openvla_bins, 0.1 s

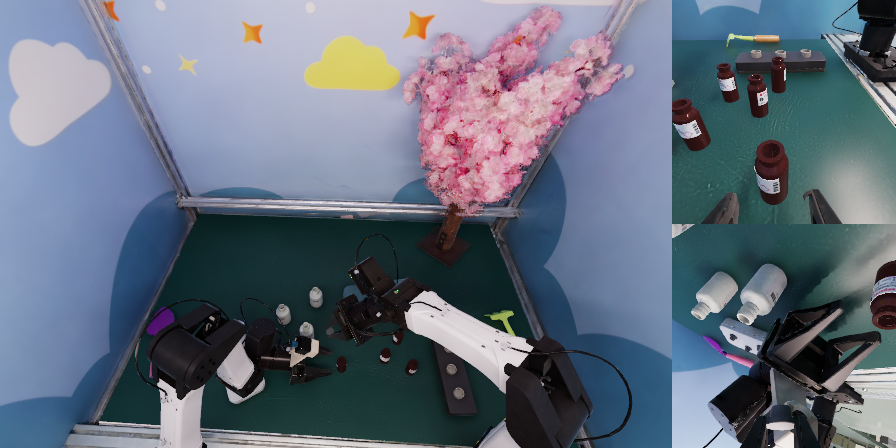R -10 252 729, -65 52 56, 46 85 -26, 17. L -22 352 785, 98 15 15, -1 73 -69, 45. Camera 860, 0 -68 -73

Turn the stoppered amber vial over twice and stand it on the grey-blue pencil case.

132 133 128 122 136 121 0 128 128 128 128 128 128 129
